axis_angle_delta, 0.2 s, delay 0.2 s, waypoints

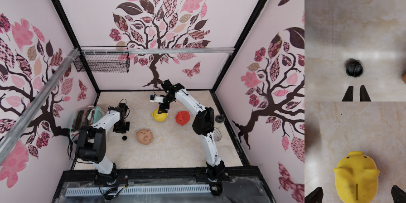R 424 -7 149, 8 43 -90, 99 -14 2, 89. L 268 255 73, -1 1 -100, 0 -100 -1, 8. Camera -135 62 883, 65 -1 -76, -2 -100 0

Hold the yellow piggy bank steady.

right position: 0.6 0.8 -2.5; rotation: -0.83 0.45 0.34 0.6; gripper: 9.0
left position: -0.1 0.0 -0.1; rotation: -0.28 0.27 0.92 0.9; gripper: 0.6
